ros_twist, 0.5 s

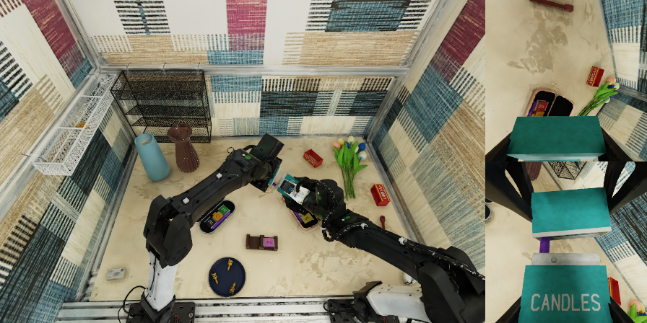R 352 -115 163, 79 45 -42, 62 -55 56, 70. L 394 -39 196, 51 -31 -80, 65 -48 59, 69. Camera -108 54 875, 63 0 -77, -1 -100 -1

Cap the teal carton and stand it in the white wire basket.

right_twist: {linear: {x: 0.001, y: 0.000, z: 0.001}, angular: {x: 0.00, y: 0.00, z: 0.00}}
right_gripper: {position: 0.064}
left_twist: {linear: {x: 0.001, y: -0.010, z: -0.008}, angular: {x: -0.09, y: 0.12, z: -0.16}}
left_gripper: {position: 0.063}
